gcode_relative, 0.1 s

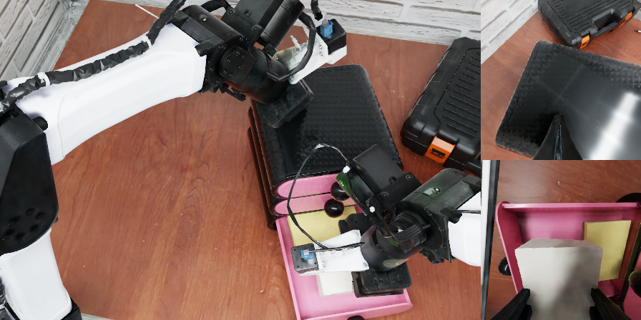R 178 -101 79, 6 17 -98, 94 32 11, 58. L 368 16 201, 37 -50 -79, -80 -60 0, 0. Camera -101 24 766, 53 9 -84, 18 -98 1

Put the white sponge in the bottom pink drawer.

T1 G91 G1 X-0.7 Y0.6 Z-9.7 A-0.1 B0.2 C-0.1 S17.8
